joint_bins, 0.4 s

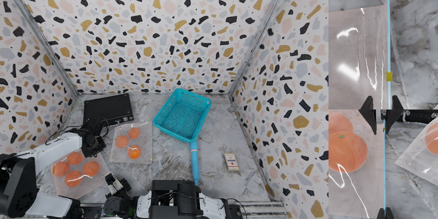R joints 87 128 57 43 47 21, 145 175 27, 76 57 -32, 60 -80 0, 1. L joints -12 89 49 -41 -14 -46, 283 284 44, 22 19 -96, 59 -81 -2, 19. Camera -57 -55 792, 64 -2 -77, -1 -100 2

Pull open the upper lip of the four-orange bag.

128 128 128 128 128 128 0 123 129 119 139 125 125 50
